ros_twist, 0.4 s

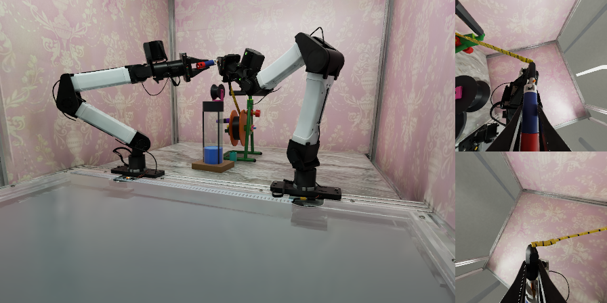R 222 58 430, 50 74 45, 40 27 -88, 16. L 163 93 410, 59 -79 18, -27 2 96, 22. Camera -796 -343 273, 92 33 -19, 34 -94 0

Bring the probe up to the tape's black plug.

right_twist: {linear: {x: 0.002, y: -0.002, z: 0.001}, angular: {x: 0.01, y: 0.01, z: -0.01}}
right_gripper: {position: 0.000}
left_twist: {linear: {x: 0.000, y: -0.004, z: 0.000}, angular: {x: 0.01, y: 0.01, z: 0.00}}
left_gripper: {position: 0.000}
